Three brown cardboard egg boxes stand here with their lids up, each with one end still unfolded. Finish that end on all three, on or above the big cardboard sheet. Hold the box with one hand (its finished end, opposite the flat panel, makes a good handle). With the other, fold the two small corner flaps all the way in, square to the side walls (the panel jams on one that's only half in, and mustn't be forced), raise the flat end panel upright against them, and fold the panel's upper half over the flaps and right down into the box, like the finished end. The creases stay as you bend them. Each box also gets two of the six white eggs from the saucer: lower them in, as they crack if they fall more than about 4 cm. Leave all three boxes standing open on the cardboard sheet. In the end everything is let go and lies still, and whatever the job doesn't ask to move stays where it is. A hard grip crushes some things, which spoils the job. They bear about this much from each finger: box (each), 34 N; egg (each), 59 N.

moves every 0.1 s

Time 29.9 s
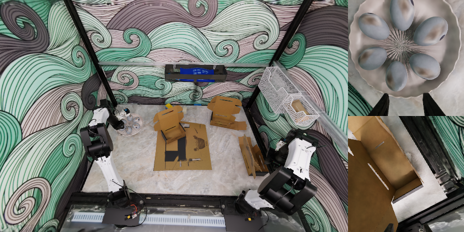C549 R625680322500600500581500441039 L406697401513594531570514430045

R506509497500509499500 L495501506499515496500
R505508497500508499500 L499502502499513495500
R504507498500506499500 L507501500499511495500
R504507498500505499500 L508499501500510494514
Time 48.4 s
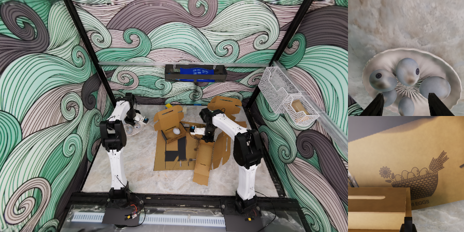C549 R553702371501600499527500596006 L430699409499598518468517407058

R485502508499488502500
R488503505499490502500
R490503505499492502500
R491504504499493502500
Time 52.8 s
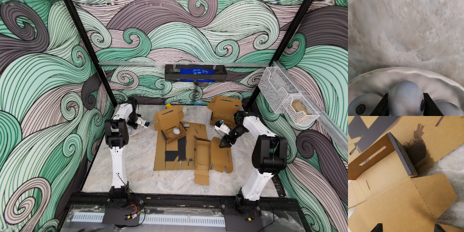C549 R576695362456590496558532575068 L430712409500600509468509406042

R507491485491522519500 L503454495511501500500
R507490486491523518511 L509446486513504500500
R506489487491522518511 L513442483515507499500
R502489490494517514507 L512454486513507499500
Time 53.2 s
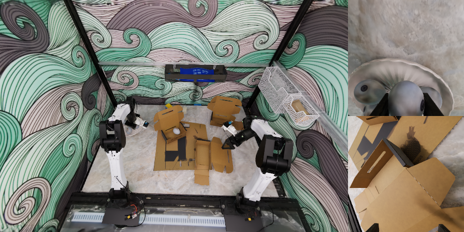C549 R579695359443582498565547560078 L430704404500599514468513406042

R502490491494515513500 L518464484512509498500
R502490491494514512500 L523473480511511498500
R504491490494515513500 L526475471510513498500
R505493489493516513500 L530470471510514497500
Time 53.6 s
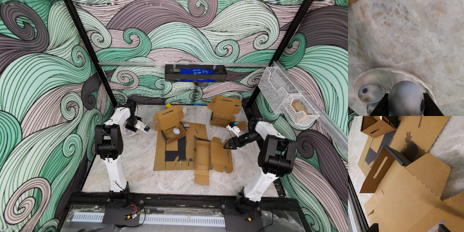C549 R582694357433575502567558546079 L436698393502598517459517410042

R505495489493516513500 L532467476511514497500
R504495490493516513500 L534470476510513497500
R502494492495512510500 L526477483508510498500
R503496492495513510500 L528480483505509498500
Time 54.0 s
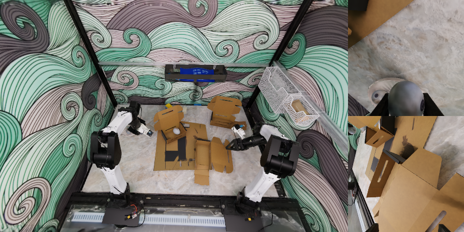C549 R584695355427568507566567534079 L445693385506597522449522417042

R503497492494513511500 L530479483504509498500
R506499490493515512500 L536479476502510498500
R505498493495512509500 L529480479502508498500
R504500493494513510500 L529481479500507499500
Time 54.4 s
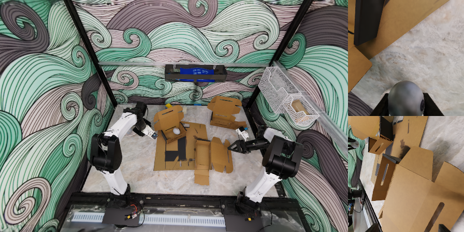C549 R587695353423562513564574524079 L455690380508597521441522423042

R504502492494514511500 L532483480498507499500
R505503491493515513500 L536483479497507500500
R509505492493517513500 L543483488498509501500
R509505493493517514500 L543488497497508502500
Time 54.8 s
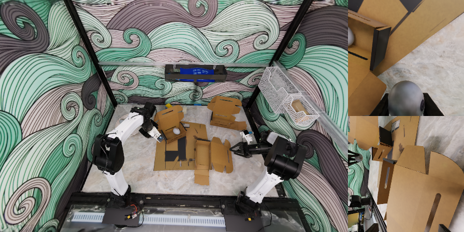C549 R589696350419555520558581511079 L468687375510598517432519429042

R507506493493516513500 L536495502497506503500
R507505494493515513500 L532503508496506505500
R507505494493515512500 L529506512496506506500
R508505494493516513500 L531505518496507506500
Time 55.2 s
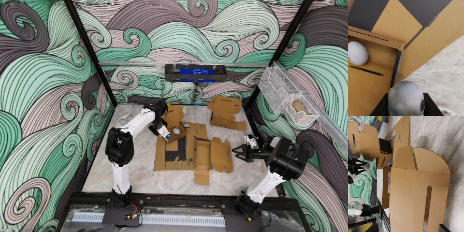C549 R592698348417548528550587498079 L480689380507599511426513434042

R505503495495512510500 L521502512498505504500
R504503496495511509500 L519503510497505505500
R503502497496510508500 L516503507496506506500
R503503495495510508500 L520503512497506506500
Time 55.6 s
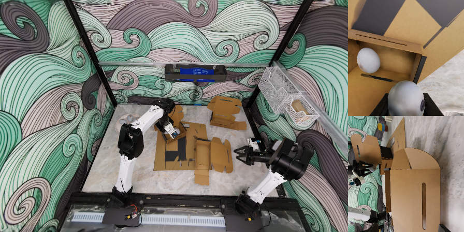C549 R594699347417544534543590490079 L488693386504600508422508438042

R504503495496509508500 L518506508497507505500
R502502497497507506500 L508502499497505505500
R500501497497506505514 L504500498497504504500
R499501497497505505514 L503498498497504504500
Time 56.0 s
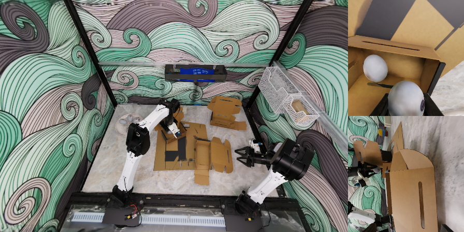C549 R595700346417541537539591486088 L493696389501600505420504440042

R500501497497505504508 L506499501498504503500
R501500497498504504500 L506502499497504504500
R500501497498504504500 L505502497497504504500
R500501497498504504500 L504500497498504503500
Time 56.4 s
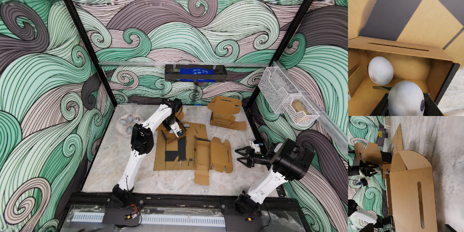C549 R596700346417541538538591485092 L496698391500600504419502442042

R499500497498504504500 L501500496498504503500
R499500497498503504500 L500501496497503503500
R499500498498502503500 L500500496498503503500
L499499495498503502500
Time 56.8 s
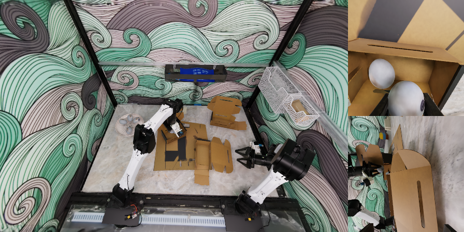C549 R595701346417539540535592483092 L496699391498600502418500443042

L498497493499502502500
L499495494499502502500
L499495494
L499494495
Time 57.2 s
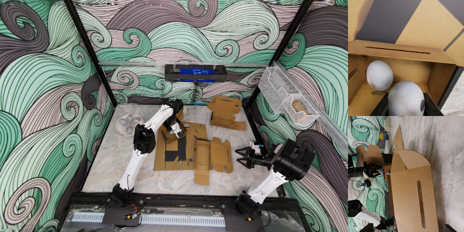C549 R595700346417539540535592483092 L496699391497600501418498443042

L499495496
L500495498
L499496500
L500496500
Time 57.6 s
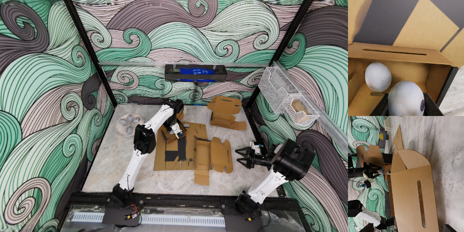C549 R595700345417539540534592482092 L496699390496600501417497444042

L500497501
L500498501
L500498501
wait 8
R500502500 L500502500
R499504500 L500505500499500500500
R497509501 L499515499497500502500
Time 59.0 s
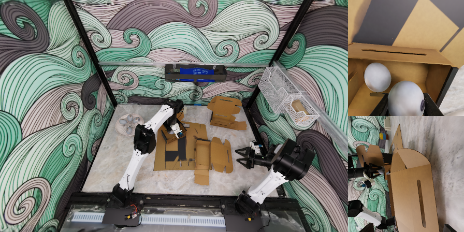C549 R595701345417538540534592481092 L496699390496600500417497445042

R495513502 L498523499495500503500
R493514504 L497532498493500504500
R491513507503501498500 L496540497492500505500
R486509509503501498500 L496538496492500505500
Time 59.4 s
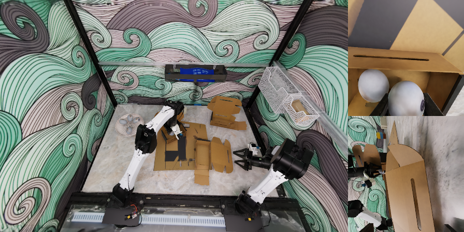C549 R592705344416538539532592479092 L496704389494600497417493445042

R483505510504501498500 L496531496493500504500
R483500512505501497500 L496523497495500503500
R484498514506500495500 L497518498496499502500
R487498514505500496500 L497515498497499502514
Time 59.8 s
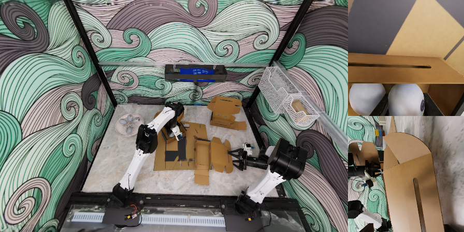C549 R585706345416538538532592478092 L495707389493600495417491445044

R490498513505501496500 L498515498497500502509
R497496511505502497500 L499513498497500502500
R501494509505501497500 L499511498498500501500
R505487508505500497500 L502500498500500500500
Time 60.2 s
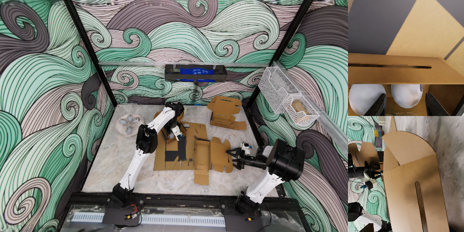C549 R583706347416538539532592477092 L495707389492600495417491445051

R507481507506500497500 L504490498502501499500
R509471506506500497500 L510479500505501495500
R509465505506499496500 L515469500509501491500
R507460504506499496500 L523468504512501485500
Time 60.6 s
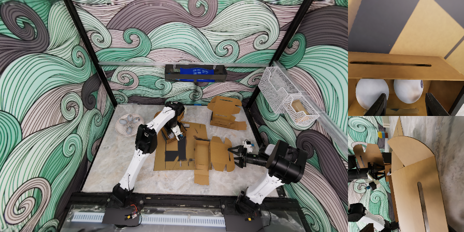C549 R585699348417538540532592478092 L497704389495600498416495446051

R505458502505499497500 L529472508513500480500
R500457501504499497500 L537482515514500476500
R498457501504499497500 L540491518514499474500
R493457502503499497500 L543496520513500476500
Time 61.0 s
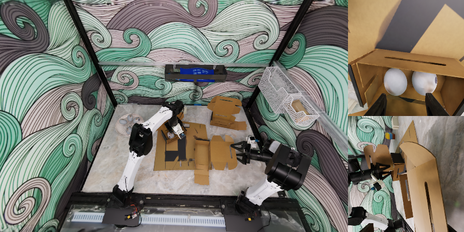C549 R586688348417538541533592480092 L503700390512599509417515447051

R491457502503499498500 L545494522512500478500
R485459503 L545493524511501482490
R482460504 L542497520508501486490
R479461505 L533504515504501490494
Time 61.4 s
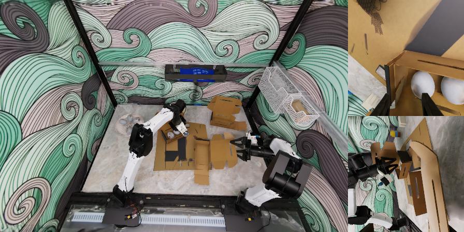C549 R582679348417540540534592480092 L512698395525595518419530450042

R478461507 L526515512501500494500
R476464509503501500500 L516524506497499497500
R475466511504502500500 L510525503496499498500
R476470512505502499500 L509520502497499498500
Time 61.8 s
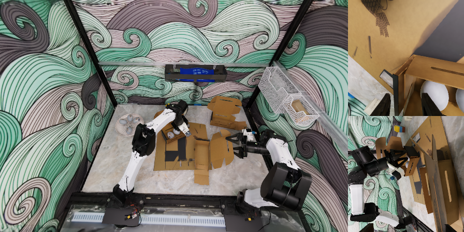C549 R574670348417541537534591478092 L516701397527595518419532452041

R478473513506502500500 L509514502498499498500
R480479512505502500500 L505511500498499498476
R481484512505502500500 L502510498497498498476
R482486512505502499500 L502510498497498498487
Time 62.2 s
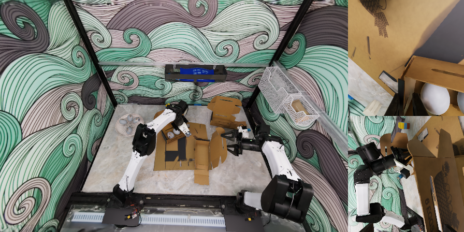C549 R565665349416539537532592476092 L516703398527595517419532451018

R483487512506502498500 L501510497497498498500
R488488512507503497500 L502507498498498498500
R492490511508503497500 L503504498498498498500
R500490510509504497500 L503495497499498497500
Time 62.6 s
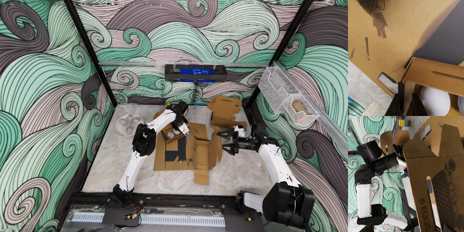C549 R561664350416540537532591474092 L516704397527595517419532451017

R505491508510504496500 L503488496499497496500
R514491505511508496500 L507481493498495494511
R521491501512511495500 L510474490496493492511
R526491500513513495500 L517473487492488489506
